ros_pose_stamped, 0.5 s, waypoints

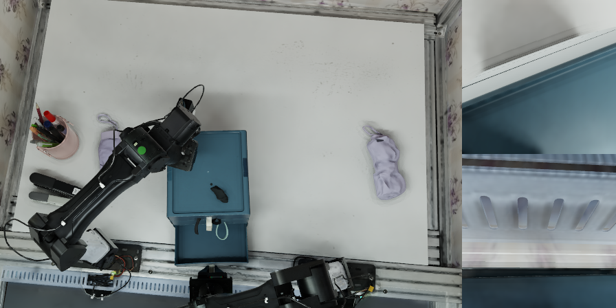R -14 16 43, 59 7 -81, -9 100 2, 13. L 238 96 236, 26 -22 -94, -23 -96 16, 4. Camera -83 -37 1455, 26 2 -97, 8 -100 0
right_pose: {position: {x: -0.0140, y: 0.0165, z: 0.0427}, orientation: {x: -0.041, y: 0.949, z: 0.025, w: 0.311}}
right_gripper: {position: 0.0129}
left_pose: {position: {x: 0.2379, y: 0.0959, z: 0.2356}, orientation: {x: 0.980, y: -0.103, z: 0.144, w: 0.095}}
left_gripper: {position: 0.0041}

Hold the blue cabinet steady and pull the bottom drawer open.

right_pose: {position: {x: -0.0659, y: 0.0095, z: 0.0365}, orientation: {x: -0.054, y: 0.952, z: 0.010, w: 0.301}}
right_gripper: {position: 0.0000}
left_pose: {position: {x: 0.2394, y: 0.0941, z: 0.2158}, orientation: {x: 0.984, y: -0.104, z: 0.121, w: 0.079}}
left_gripper: {position: 0.0031}
